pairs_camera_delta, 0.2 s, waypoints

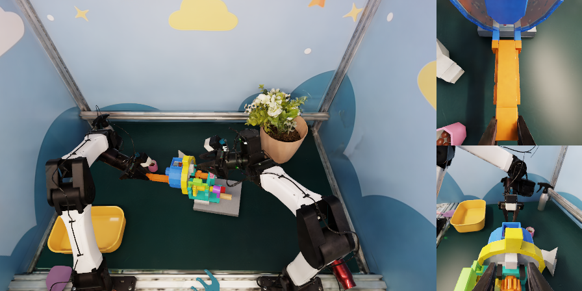R -54 55 797, -96 4 29, 15 -78 61, 37. L -288 121 936, 73 52 44, -15 76 -63, 21. Camera 898, 0 -63 -77

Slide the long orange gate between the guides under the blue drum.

R: position x=+0 y=+0 z=+0 grip=-1 | L: position x=+7 y=+0 z=-1 rotation rx=+0.2 ry=-0.1 rz=+0.2 grip=-21
